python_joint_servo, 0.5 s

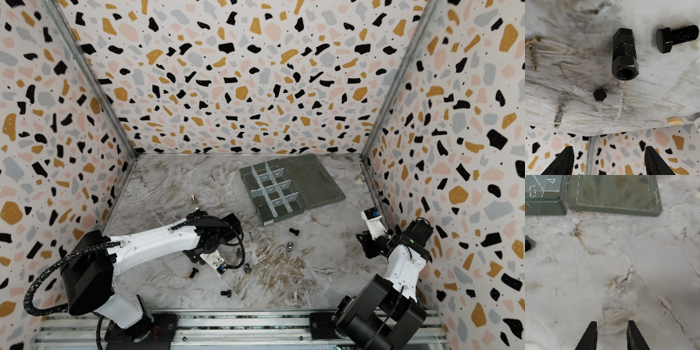R joints -45 66 38 -38 -40 -56, 246 -397 123, 68 24 -69, 34 -94 0, 25. L joints -53 92 64 -68 -33 76, 223 160 117, 38 39 -84, -76 65 -4, 55. Camera -131 -47 883, 65 -2 -76, -1 -100 1
right.servo_j([-0.787, 1.149, 0.665, -0.666, -0.704, -0.974])
right.gripper.move(0.025)
left.servo_j([-0.922, 1.599, 1.116, -1.190, -0.570, 1.319])
left.gripper.move(0.055)

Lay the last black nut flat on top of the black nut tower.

left.servo_j([-0.917, 1.582, 1.117, -1.234, -0.581, 1.351])
left.gripper.move(0.056)
